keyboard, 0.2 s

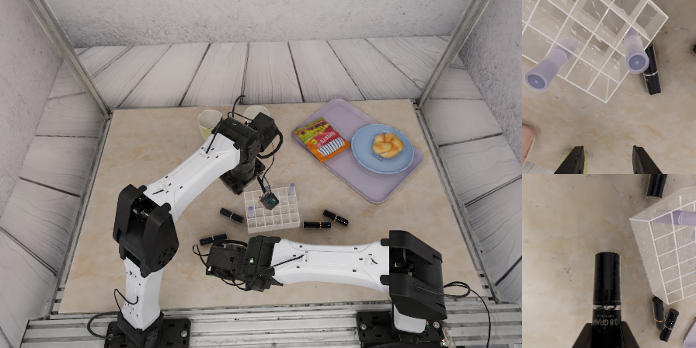R -2 772 242, 5 89 45, 27 -45 85, 19. L -57 730 425, -7 98 17, -73 7 -69, 34. Camera 873, -1 85 53, 100 1 0

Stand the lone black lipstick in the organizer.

R> d12 r7 w14 k1 q5 l6 x12 L> a14 f8 s1 k3 q2 l3
